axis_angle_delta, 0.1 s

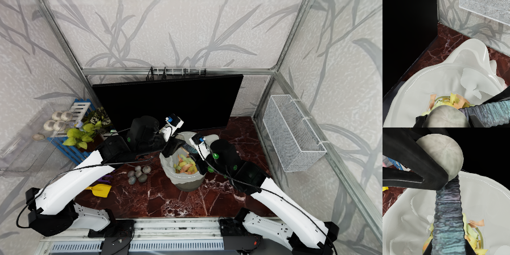R 212 -79 336, 60 64 -48, 73 -69 0, 23. L 250 -21 384, 52 -68 -51, -79 -61 1, 39. Camera -122 -65 894, 65 -1 -76, -1 -100 0

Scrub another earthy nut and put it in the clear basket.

right position: 0.0 0.0 0.0; rotation: -0.95 0.23 0.23 0.2; gripper: 0.0
left position: -0.2 -0.9 1.3; rotation: -0.81 -0.29 -0.50 3.8; gripper: 0.0
